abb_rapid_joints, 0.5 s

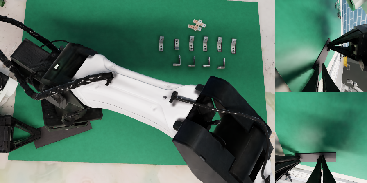R joints 57 126 97 -58 -4 46, 226 60 23, -4 8 -100, 18 -98 -9, 1. L joints -9 88 19 3 55 -15, 199 133 19, 9 -85 -52, -19 -53 83, 6. Camera 1 -3 854, 32 -8 -94, -4 -100 7
T_ROB_R: MoveAbsJ [57.1,125.7,96.7,-57.9,-3.9,46.2], vmax, fine, tool0;
T_ROB_R: g_MoveTo 0.7;
T_ROB_L: MoveAbsJ [-8.9,88.0,19.2,3.3,55.1,-14.6], vmax, fine, tool0;
T_ROB_L: g_MoveTo 6.4;

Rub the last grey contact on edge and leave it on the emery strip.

T_ROB_R: MoveAbsJ [62.8,133.6,109.3,-62.9,-3.2,51.8], vmax, fine, tool0;
T_ROB_R: g_MoveTo 0.0;
T_ROB_L: MoveAbsJ [-9.1,89.0,18.1,0.0,50.5,-14.6], vmax, fine, tool0;
T_ROB_L: g_MoveTo 7.2;
